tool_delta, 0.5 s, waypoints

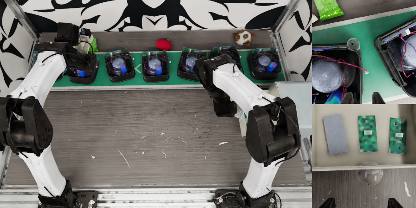R 250 778 331, 51 86 -8, -2 -8 -100, 55. L -277 760 513, 10 90 42, 98 -2 -20, 21. Camera 881, -2 91 41, 100 2 0

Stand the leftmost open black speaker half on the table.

R513509500496511490501 L509498482503504499501
